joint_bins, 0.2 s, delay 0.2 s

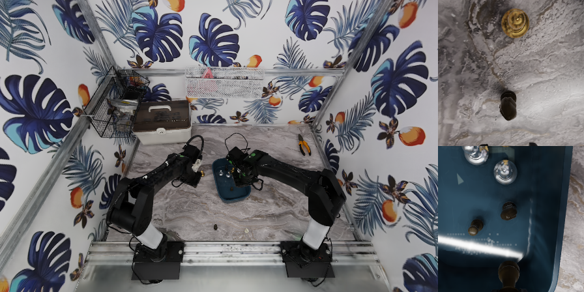R joints 46 103 81 -58 7 32, 272 -54 109, 18 3 -98, 23 -97 1, 14. L joints -22 91 60 -46 0 0, 295 185 79, 19 -8 -98, -38 -93 0, 30. Camera -127 58 887, 62 0 -78, 0 -100 0

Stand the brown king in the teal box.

128 133 117 144 128 128 28 128 135 124 138 128 128 81
